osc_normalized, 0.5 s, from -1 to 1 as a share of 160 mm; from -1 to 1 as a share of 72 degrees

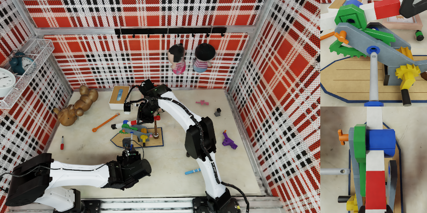R 356 40 176, -5 53 -84, 100 7 -1, 16. L 233 74 133, 93 6 -37, 7 -100 0, 10. Camera -133 -64 879, 64 0 -77, -1 -100 -1

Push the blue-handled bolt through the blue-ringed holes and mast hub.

[-0.008, -0.021, -0.077, 0.000, 0.000, 0.000, 1.00, 0.000, 0.000, 0.000, 0.000, 0.000, 0.000, 1.00]
